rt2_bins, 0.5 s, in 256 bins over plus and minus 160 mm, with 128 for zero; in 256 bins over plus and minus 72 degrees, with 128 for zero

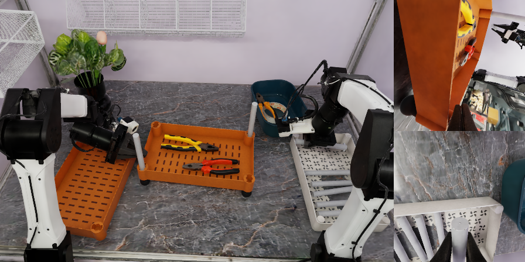R 338 -325 111, 18 11 -98, 98 -5 18, 15. L 310 145 97, -16 -92 -35, 8 -36 93, 0. Camera -249 -4 768, 69 -1 -72, 0 -100 1

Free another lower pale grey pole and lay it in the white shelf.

0 145 107 74 124 138 128 255 127 128 117 128 130 129 255
